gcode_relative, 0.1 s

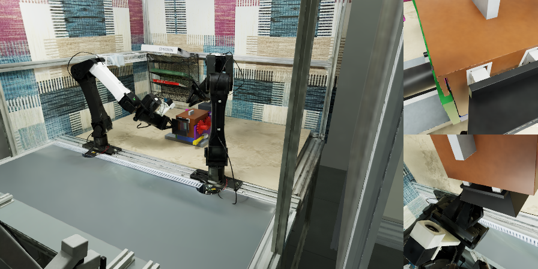R 218 -65 226, -23 65 -72, -29 -76 -59, 17. L 197 28 105, 79 -35 -50, -41 -91 -1, 3. Camera -864 -705 576, 82 44 -37, 47 -88 0

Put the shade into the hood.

T1 G91 G1 X0.0 Y0.0 Z0.0 A0.0 B0.0 C0.0 S18.5
T2 G91 G1 X0.0 Y0.0 Z0.0 A0.0 B0.0 C0.0 S0.0
